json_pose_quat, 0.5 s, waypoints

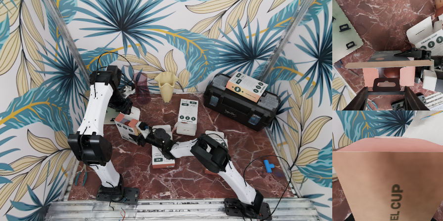R 301 279 109, 36 93 -3, 93 -36 -1, 56. L 326 309 258, 17 -7 -98, -37 -93 0, 51. Camera -135 55 883, 61 6 -79, 10 -100 0
{"right": {"position": [0.301, 0.279, 0.109], "rotation": [0.395, -0.595, -0.404, -0.572], "gripper": 0.056}, "left": {"position": [0.326, 0.309, 0.258], "rotation": [0.016, 0.978, -0.189, 0.092], "gripper": 0.051}}

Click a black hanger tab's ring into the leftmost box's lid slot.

{"right": {"position": [0.302, 0.279, 0.109], "gripper": 0.054}, "left": {"position": [0.323, 0.304, 0.252], "rotation": [0.013, 0.983, -0.168, 0.066], "gripper": 0.041}}
